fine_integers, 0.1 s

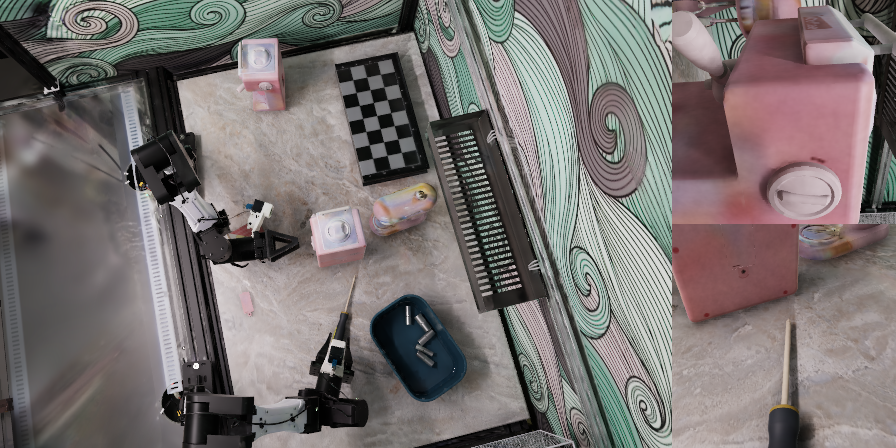R 355 -198 83, 32 88 -34, 94 -35 -2, 39. L 277 36 145, 100 0 -2, 2 -6 100, 64. Camera 343 -236 1417, 3 23 -97, 99 -13 0
35489,-19840,8299,-17628,-12101,-12189,3875,27671,3567,14524,12703,11912,12418,6391

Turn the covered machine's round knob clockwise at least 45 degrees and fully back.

35498,-19841,8309,-17626,-12104,-12193,3988,27160,4018,15131,12465,12042,12445,6388
